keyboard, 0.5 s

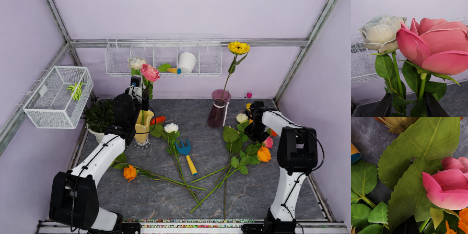R 405 859 559, 16 98 11, 62 -1 -79, 2. L -140 542 609, 16 0 99, 98 14 -15, 41. Camera 889, 0 77 64, 100 0 0

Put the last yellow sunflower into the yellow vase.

R> a10 r63 w4 i8 q3 l4 x2 L> d15 f1 s38 z8
